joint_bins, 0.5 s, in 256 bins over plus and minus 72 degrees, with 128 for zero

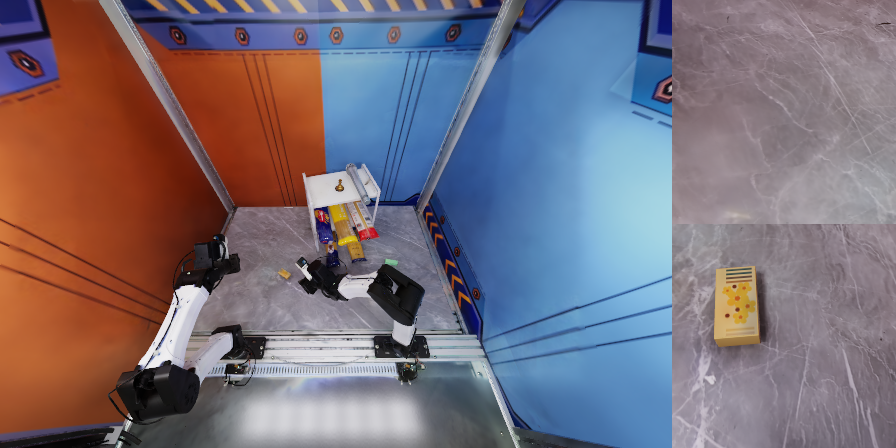R joints 57 103 48 15 3 3, 263 70 70, 48 62 -63, 79 -61 0, 63. L joints 8 54 47 -40 -3 -3, 274 352 190, 65 15 -75, 22 -98 -1, 44. Camera -127 -67 890, 65 0 -76, -1 -100 -1

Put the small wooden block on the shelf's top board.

128 130 130 129 127 128 167 128 128 127 128 128 128 118
